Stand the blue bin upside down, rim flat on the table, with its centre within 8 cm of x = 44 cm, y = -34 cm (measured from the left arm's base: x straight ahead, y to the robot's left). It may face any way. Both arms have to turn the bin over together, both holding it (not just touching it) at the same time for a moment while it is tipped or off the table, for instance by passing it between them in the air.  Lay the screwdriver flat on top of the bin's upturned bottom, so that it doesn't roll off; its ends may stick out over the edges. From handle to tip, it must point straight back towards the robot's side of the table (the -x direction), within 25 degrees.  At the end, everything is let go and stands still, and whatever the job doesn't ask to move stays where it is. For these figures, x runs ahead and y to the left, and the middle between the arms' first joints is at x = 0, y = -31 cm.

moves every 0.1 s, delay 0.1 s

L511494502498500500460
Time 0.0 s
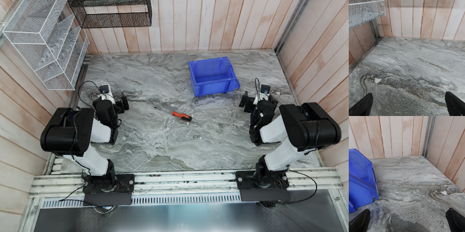C559 R590686392527520594596495474096 L424688393482525595598500518097

L523487504496500499460
L534480506496500499477
L537474510496498499500
L531482507494495499500
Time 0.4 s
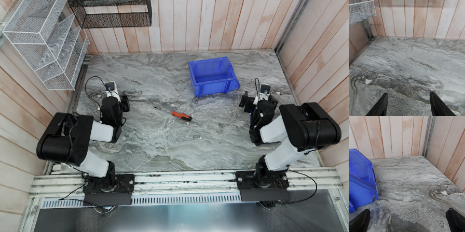C559 R590686392527520594596495474096 L433684394487527595599500514056

L530491505491494500500
L530493504491493500500
L532491505492494500500
L520492503494494500500
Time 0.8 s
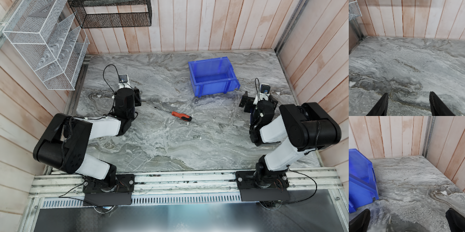C559 R590686392527520594596495474096 L449679397488534593599499513056

L520496503494493501500
L524500503493494501500
L535496506493495501500
L526494505495495501500
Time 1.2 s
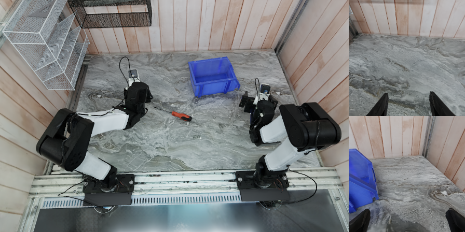C559 R590686392527520594596495474096 L458678399487539591599500514056

L523494504495494501500
L524496503494494501500
L534495505493495501500
L526495503495496501500
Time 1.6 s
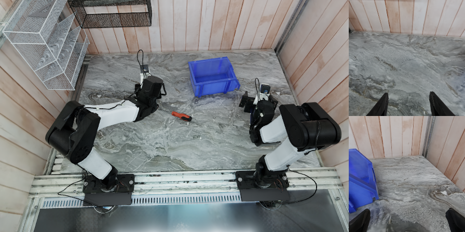C559 R590686392527520594596495474096 L471676401488544589599499514056

L524496502495495502500
L524498502494495503500
L534496504494496503500
L526496502495496502500
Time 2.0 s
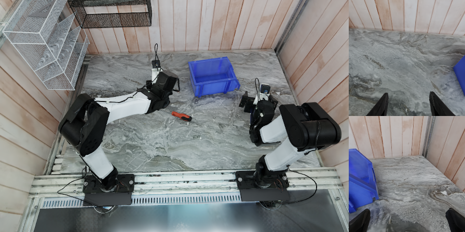C559 R590686392527520594596495474096 L481674403488548587599499514056

L523497501494495503500
L524499502493495503500
L533497504493496503500
L524499500495497503500
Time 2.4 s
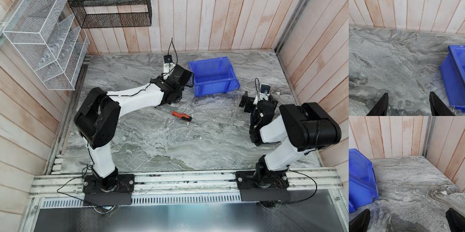C559 R590686392527520594596495474096 L492673406489553584599498515056

L523500498494496504500
L523500500492496504500
L531498503492496504500
L523500499493497504500
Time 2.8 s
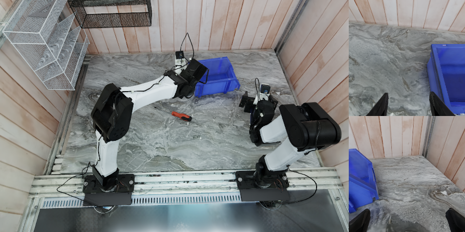C559 R590686392527520594596495474096 L504672408489558581599497515056

L517504495492498505500
L512506495492498505500
L514505497492498504500
L513506496493499504500
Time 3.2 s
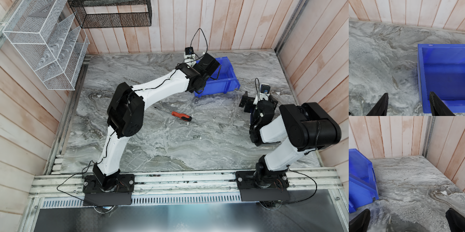C559 R590686392527520594596495474096 L512671410488562578599498517056

L510506494493499504500
L507506493494499504500
L506505494495499504500
L505505494495500504500
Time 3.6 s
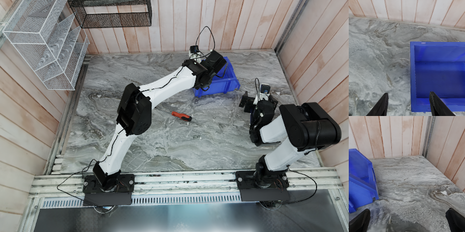C559 R590686392527520594596495474096 L517671410488565575598498517056

L505505494495500504500
L506504495495500504500
L503504495496500504500
L500505494497500504500
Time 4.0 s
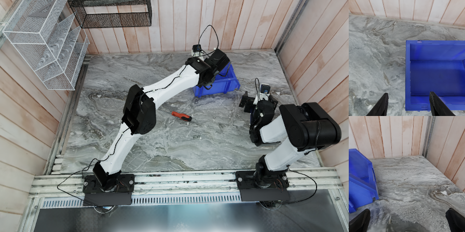C559 R590686392527520594596495474096 L520671411488567574598498517056

L497505492497500504500
L497504494498499504500
L498504494498499504500
L498503494499500504500
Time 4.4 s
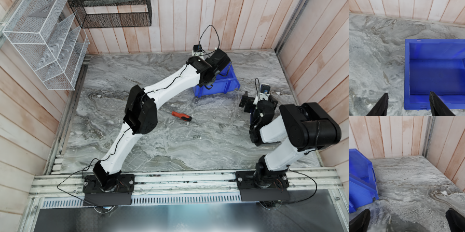C559 R590686392527520594596495474096 L520672410488568572598499517056

L499502496499500503500
L498502498
L496501500
L497500501
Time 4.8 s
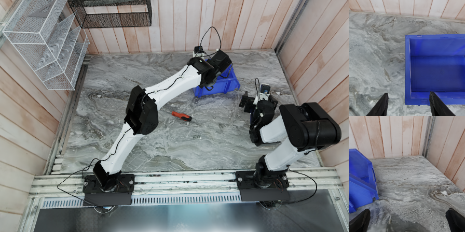C559 R590686392527520594596495474096 L520673408487569571599502517056

L498499502
L498499502
L499499502
L499499502
hold
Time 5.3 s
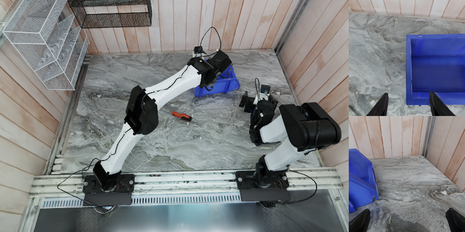C559 R590686392527520594596495474096 L520673409486569571599502517056

hold
L500498501
L500498501
hold
hold
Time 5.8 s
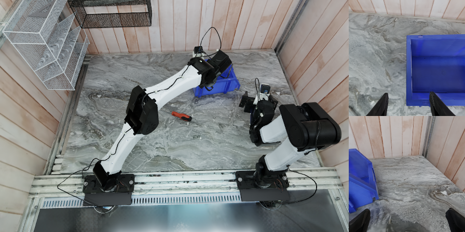C559 R590686392527520594596495474096 L520672409486568572598502517056

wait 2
L499507507
L499514514
L499522521
L499526527
L500518522
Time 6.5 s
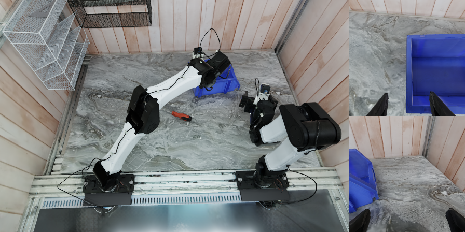C559 R590686392527520594596495474096 L519677412484569571598503518056

L503514520501502498500
L506509517501503497500
L507508517501504496500
L506508514501504497500
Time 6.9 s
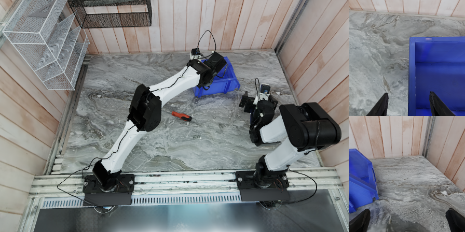C559 R590686392527520594596495474096 L518683418483568571598504519056

L504509513500503497500
L505510511500503498500
L505512510499503498500
L506511510499503498500
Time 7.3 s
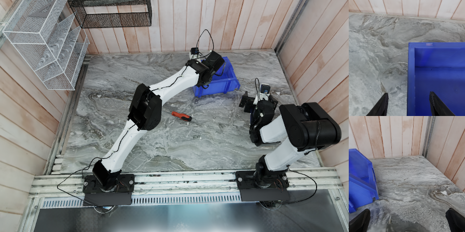C559 R590686392527520594596495474096 L517684421483567572598504519056

L505507510499503497500
L505504511500503496500
L505503508500503496500
L506502506500503497500
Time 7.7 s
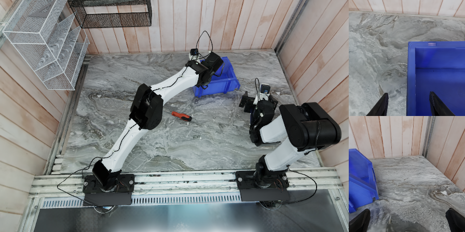C559 R590686392527520594596495474096 L517687423483567572598505520056

L507503504499503497500
L507503503499503497500
L506503502499503498500
L506502502499503498500
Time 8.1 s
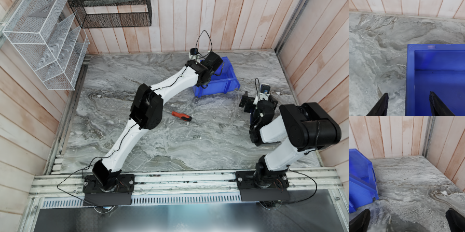C559 R590686392527520594596495474096 L517687424483567572598504519056

L505502502499503498500
L503501502
L502501502500501499460
L500501501500500499460
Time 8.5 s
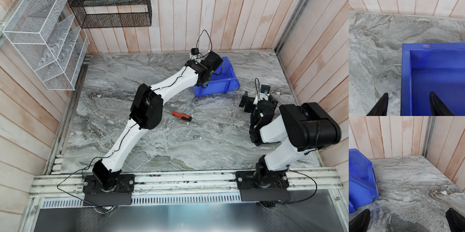C559 R590686392527520594596495474096 L518687424486568572599502517046

L500501500500500500464
L500501500500500500484
L499501499500500501490
L498502498499500501490
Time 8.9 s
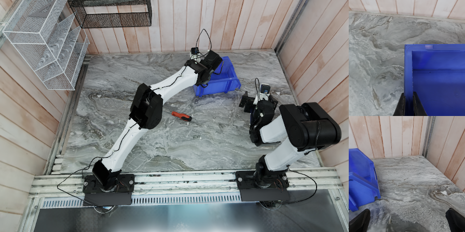C559 R590686392527520594596495474096 L519687425487568572599501517011

L498502498499500501490
L498502498
L498502498
L498502498
L498502498
L498502498
R498496499499496502494 L496491495
R495492497499492505494 L494480493500500501490
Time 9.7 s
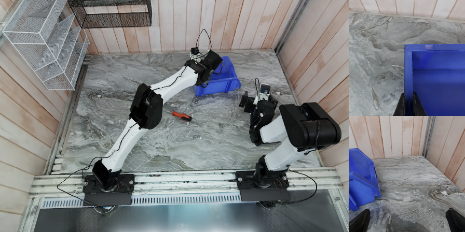C559 R590686392527520594596495474095 L519687425488568572599500517011

R491484497499486508500 L490467489504502501490
R486483498497482511500 L486454486507504501490
R479487501494478513500 L481442487513508500490
R472490506492474514500 L481434493520510498490
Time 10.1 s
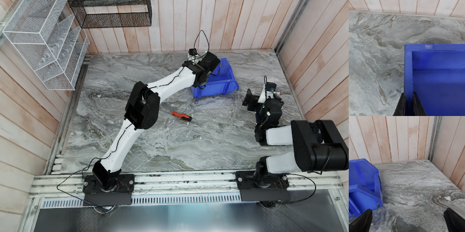C559 R589678391513519597599503486091 L514685420487568572599504513011

R468489511492473515500 L482429501527512494490
R467488512492472515500 L484423509533513490490
R473492508494479512500 L494427517530509488490
R473489507495479512500 L494423521532509486490
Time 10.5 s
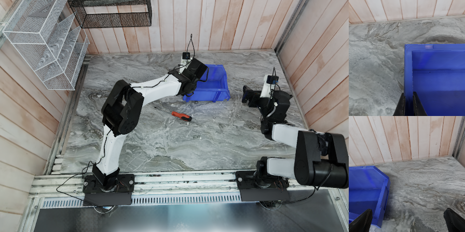C559 R583675394491525596599515506091 L505681414494561579600509502011

R480493504497485509500 L505428521527507485490
R479487509497483510500 L497426516529509484490
R485489507498488507500 L502427516526507483490
R490491506499491505500 L505429514523505483490
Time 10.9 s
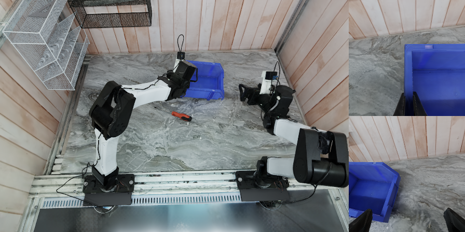C559 R577673395474527593595524520091 L500678416500551586599509494011

R494494502500495503500 L512430514520503483490
R489491506499490506500 L503428512525507482490
R482486512498484510500 L490425511530510482490
R485486511499486509500 L490427511528508483490
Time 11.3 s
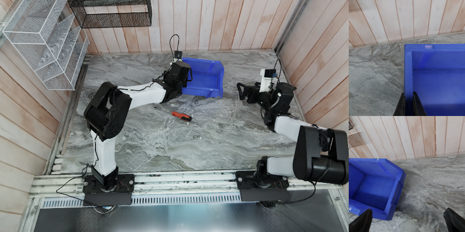C559 R574672396465527590592529527091 L498676417506545589599507489011

R489488507500490506500 L499424514525505483490
R493493501500494503500 L513423513523504483490
R496494501500497502500 L517428508520504483490
R490490506499491505500 L504428507525508483490
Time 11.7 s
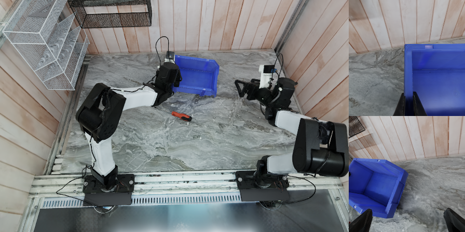C559 R571671398456525586587534535091 L492674419509538592599507487011

R483486511499485509500 L493425508531512482490
R478485514498479512500 L484427508536515483490
R475488512497477514500 L477433512537514484490
R474489509497475515500 L482437510539516486490
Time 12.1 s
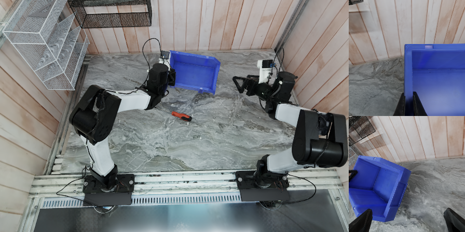C559 R567668402443523579579542545091 L488669420520525595598503478011

R474488506498476514500 L492439506539517486490
R480487503500481511500 L502444502534516488490
R483487501501482510500 L507453499526512490490
R484488501501483509500 L509458496520508492490
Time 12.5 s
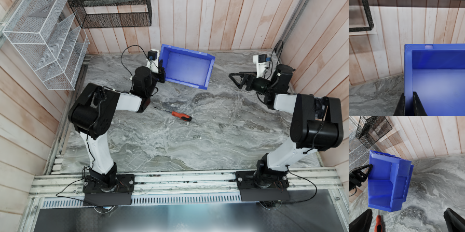C559 R561667405426517565563554556091 L482664423531503595595502469011

R486491502501484508500 L507460497516505492490
R488493501501487507500 L504466498514503493490
R489493500501487507500 L503470499512503493490
R489493501500487507500 L502473499511502494490
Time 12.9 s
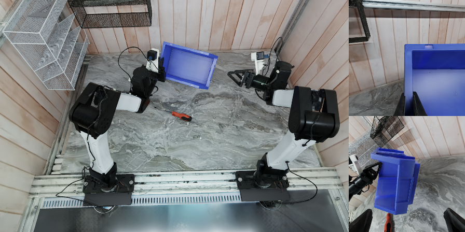C559 R558666406417511555550559563091 L483659423536495593593502464011

R489493502500485508500 L501477500509501495490
R490494501500487507500 L500480500507500495490
R492495499501490505500 L499484501505500496490
R493495498501494502500 L499488501503500497490
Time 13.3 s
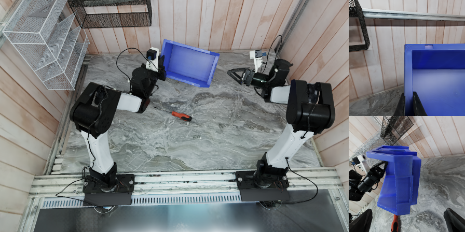C559 R556665407411505545537564567091 L484655422537488592593502463011

R495494498502496501500 L499492502
R496496500502497500500 L499496501
R496497500
R496498500
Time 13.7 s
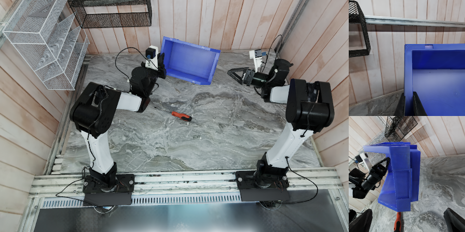C559 R556664407410504543535564568091 L484653422537485592593501463011

R497499501
R498501500
hold
hold
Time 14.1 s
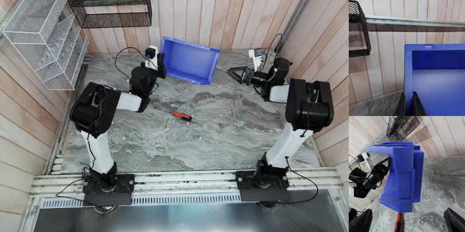C559 R555663407409503541534563570091 L484653422537485592593500463011

hold
hold
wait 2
R491501505
R481502510
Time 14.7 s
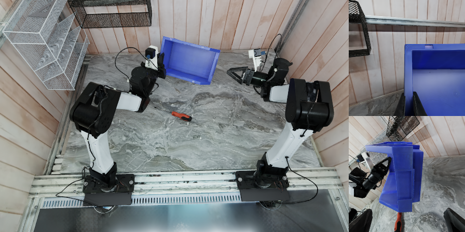C559 R554664407409504541534563570091 L484653422537485592593500463011

R471502516
R467501520501501500500
R480499517
R483498517500504501500
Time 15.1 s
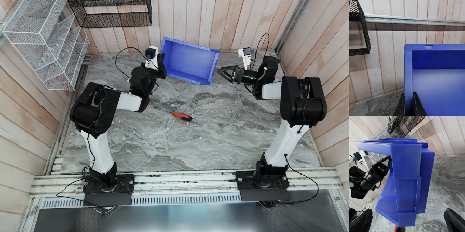C559 R543665410407504537531562572091 L484654423537486592593501463011

R485498516500504501500
R483498517500504501500
R485498513500503501500
R489498512500504501500
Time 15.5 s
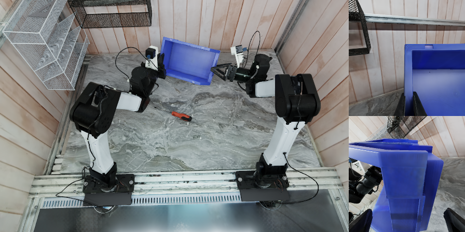C559 R538666413407504537531562572091 L484654423537486592593501463011

R493497512500504500500
R493497511500504500500
R493498510499503500500
R493501508498503500500
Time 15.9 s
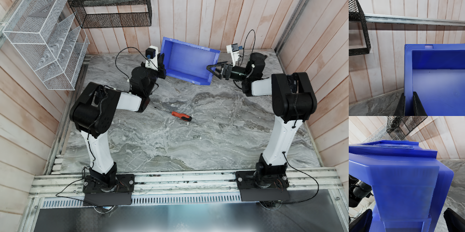C559 R533665415407503537531561573091 L484654423537486592593501463011

R494502508498503500500
R494503508497503500500
R496502508498503501500
R499501507498503501500
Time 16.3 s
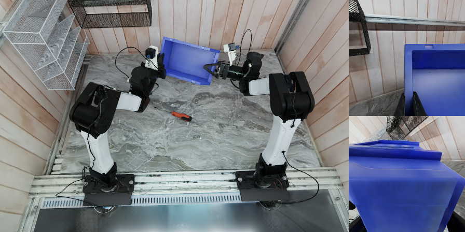C559 R531665416407503537531561573091 L484654422537486592593501463011

R501501505498503501500
R502498505499503500500
R502497504
R501497504
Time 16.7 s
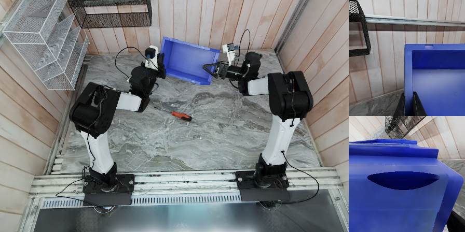C559 R531666417408504538532562572091 L484653422537486592593501463011

R501498503
R501498502
R500498501
R500498500499500501460
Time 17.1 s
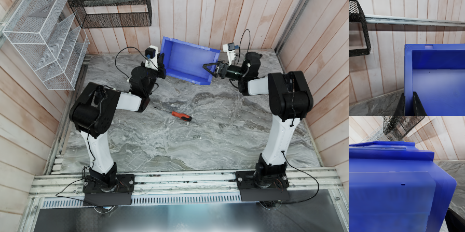C559 R531666418408504540533562571091 L484653422537486592593501463011

R499498500500500501460
R499498499500500500460
R500498500501500500460
R500498500501500500460
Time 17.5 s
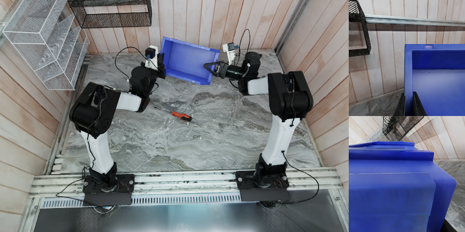C559 R531666418408504540533563570054 L484653422537486592593501463011

R500498500501500500460
R500498500
hold
hold
R500498500
hold
hold
R500498500
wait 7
L500500500500500500535
L500500500500500500535
L500501500500500500526
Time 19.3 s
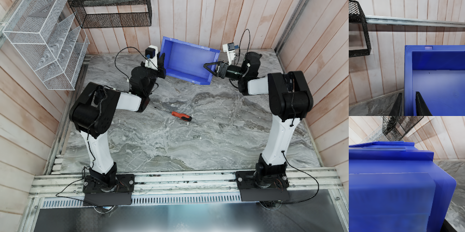C559 R531666418408504540533563570054 L484652422537485592593500463032

R500498499 L501508502
R500498499 L501512503497500502500
R500498499 L501513503497500502500
R500498499 L501512503497500502500
R500498499 L500513500497499502500
R500498499 L499513497497499502500
R500498499 L494515484497500502500
R500498499502499500490 L489518472497500502500
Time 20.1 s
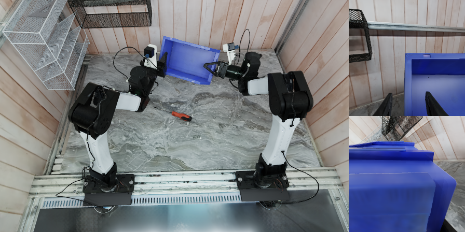C559 R531666418409504541534563570054 L483651422537483591593500463045

R500499499506499498490 L485515461498501503500
R500499499510499497490 L485502456501502502500
R500499499510500497490 L488492465504502501500
R501499499514500495490 L495493469503506503520
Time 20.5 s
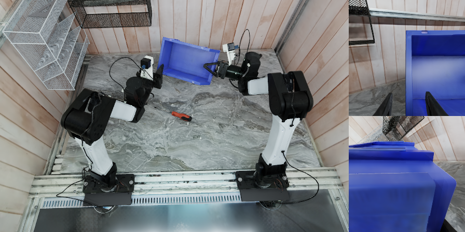C559 R531666418409504540535559573054 L479658411537489592593500463045

R501500499519500494490 L500499472501509506520
R501501499523500492490 L506507472498513509511
R501502498526500491490 L509511475496515511500
R501505498526500490490 L512519480494517513500
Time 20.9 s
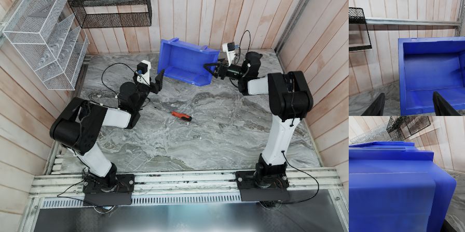C559 R531664418409502541538540584054 L479654402547488587588504453065

R501508498526500490490 L515526480492518515500
R502510497526500490490 L516530480491518516500
R502512497526500490490 L517532479491519516500
R502515498525501489490 L517531479491519515500
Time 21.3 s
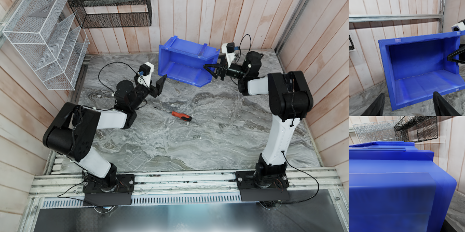C559 R531662418408499540540510591054 L483657398561497579579512439065

R502518498524501489490 L517531479492518515500
R503520499523501489490 L517528479492518515500
R503521499522501490490 L517524480493518514500
R503522500522502490490 L517521481494519514500
